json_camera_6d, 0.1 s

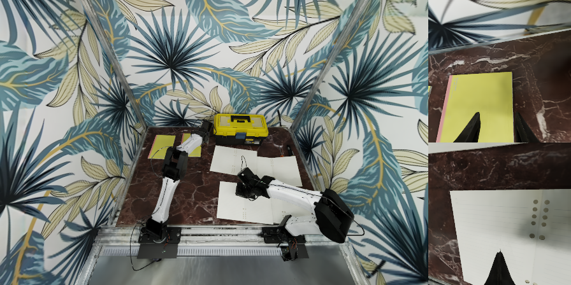R 136 278 877, -33 41 85, 93 31 21, 0. L -99 -45 1119, -20 -9 98, 96 17 21, 41. Camera 906, 1 -63 -78
{"right": {"position": [0.136, 0.278, 0.877], "rotation": [0.178, -0.858, 0.482, 0.929, 0.308, 0.206], "gripper": 0.000}, "left": {"position": [-0.099, -0.045, 1.119], "rotation": [0.184, -0.981, -0.052, 0.963, 0.170, 0.208], "gripper": 0.041}}

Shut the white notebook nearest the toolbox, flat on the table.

{"right": {"position": [0.136, 0.278, 0.877], "rotation": [0.178, -0.858, 0.481, 0.928, 0.309, 0.207], "gripper": 0.000}, "left": {"position": [-0.096, -0.041, 1.114], "rotation": [0.148, -0.989, -0.021, 0.975, 0.142, 0.173], "gripper": 0.042}}
